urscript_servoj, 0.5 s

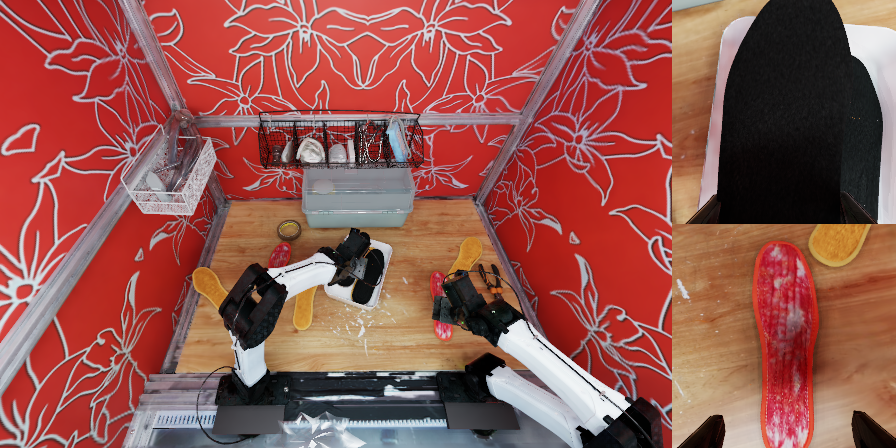R joints 27 48 32 -49 19 33, 194 -269 92, 49 -10 -86, -20 -98 1, 79. L joints -43 105 71 -24 -13 -22, 356 26 90, 53 -18 -83, -30 -95 1, 66. Camera -133 76 886, 64 0 -77, -1 -100 0
servoj([0.4763, 0.8310, 0.5508, -0.8635, 0.3343, 0.5756]) # right
rq_move(44) # right
servoj([-0.7534, 1.8296, 1.2438, -0.4169, -0.2300, -0.3808]) # left
rq_move(79) # left

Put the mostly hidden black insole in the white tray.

rq_move(42) # right
servoj([-0.7469, 1.9084, 1.0761, -0.1961, -0.2676, -0.4443]) # left
rq_move(112) # left
